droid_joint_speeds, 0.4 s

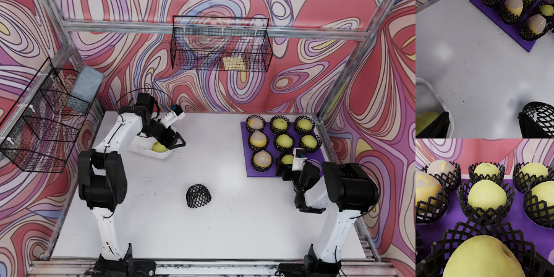R joints -5 116 27 69 -7 -1, 429 -318 42, 94 4 -33, 4 -100 0, 94. L joints -6 114 99 -55 37 36, 442 160 168, 23 -63 -74, -77 -58 26, 79. Camera -121 54 886, 62 -2 -78, 1 -100 3

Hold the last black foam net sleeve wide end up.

[0.00, 0.00, 0.00, 0.00, 0.01, 0.00, 0.00, 0.17, 0.30, 0.39, -0.34, -0.32, -0.23, 0.16]
